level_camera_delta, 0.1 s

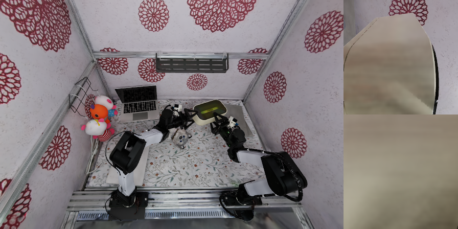R 258 667 529, -45 -8 89, -6 100 6, 72. L 139 653 522, 94 3 35, 6 -99 -8, 92. Camera 892, 1 77 64, 100 -1 0

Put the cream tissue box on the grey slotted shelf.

R502488501504500502459 L470500488521493520501
